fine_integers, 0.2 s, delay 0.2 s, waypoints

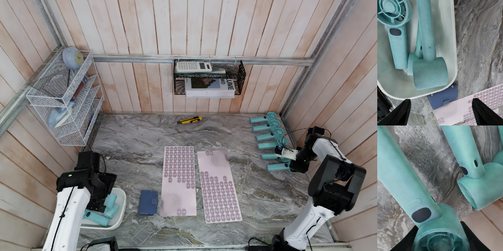R 358 -489 63, 14 -7 -99, 86 -49 16, 53. L 197 332 148, 23 0 -97, 95 -22 22, 79. Camera -93 48 896, 64 -3 -76, -2 -100 3
35777,-48866,6297,26021,15102,1388,5345,19726,33167,14804,23297,18723,2740,7913

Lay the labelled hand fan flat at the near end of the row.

35733,-48842,6251,26015,15184,1370,1220,19424,34291,14306,23535,19294,3076,7934
